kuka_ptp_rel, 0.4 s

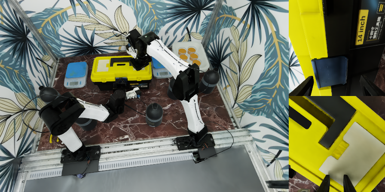R joints 33 122 128 -77 1 0, 400 -43 194, 25 16 -95, 55 -84 0, 20. L joints -52 98 33 48 -46 79, 344 69 126, 97 -7 -22, -22 3 -98, 74. Camera -181 -28 852, 51 -4 -86, -10 -99 -2

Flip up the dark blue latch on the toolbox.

R: PTP_REL {A1 0.04, A2 -0.06, A3 -0.08, A4 0.01, A5 0.01, A6 0.04}
R: GRIP(19.8)
L: PTP_REL {A1 0.07, A2 -0.11, A3 0.04, A4 -0.05, A5 0.06, A6 0.02}
L: GRIP(73.3)
